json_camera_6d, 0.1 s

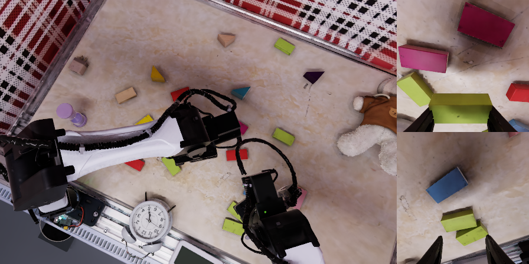R 135 210 663, -2 20 98, 56 81 -15, 52. L -10 55 707, 2 23 97, 98 -21 3, 59. Camera 766, 1 -23 -97
{"right": {"position": [0.135, 0.210, 0.663], "rotation": [0.826, -0.550, 0.125, 0.563, 0.812, -0.152], "gripper": 0.052}, "left": {"position": [-0.010, 0.055, 0.707], "rotation": [-0.211, -0.950, 0.232, 0.977, -0.209, 0.031], "gripper": 0.059}}

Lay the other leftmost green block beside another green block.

{"right": {"position": [0.143, 0.221, 0.670], "rotation": [0.799, -0.581, 0.154, 0.600, 0.786, -0.149], "gripper": 0.052}, "left": {"position": [0.000, 0.069, 0.713], "rotation": [-0.322, -0.919, 0.226, 0.947, -0.312, 0.081], "gripper": 0.049}}
